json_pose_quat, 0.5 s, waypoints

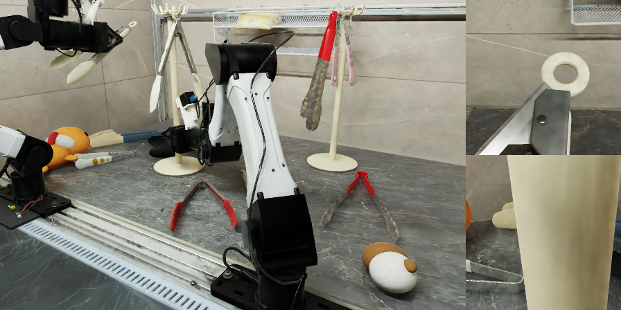R 329 166 95, 22 97 -8, 97 -23 -3, 53. L 271 289 337, 99 5 -10, 5 -100 -2, 13. Camera -374 -458 372, 80 49 -34, 53 -85 0
{"right": {"position": [0.329, 0.166, 0.095], "rotation": [0.432, -0.582, -0.447, -0.525], "gripper": 0.053}, "left": {"position": [0.271, 0.289, 0.337], "rotation": [0.022, -0.743, -0.013, -0.669], "gripper": 0.013}}

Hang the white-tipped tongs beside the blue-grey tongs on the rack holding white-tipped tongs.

{"right": {"position": [0.322, 0.128, 0.089], "rotation": [0.417, -0.587, -0.448, -0.530], "gripper": 0.052}, "left": {"position": [0.231, 0.259, 0.397], "rotation": [-0.022, -0.623, -0.098, -0.776], "gripper": 0.000}}
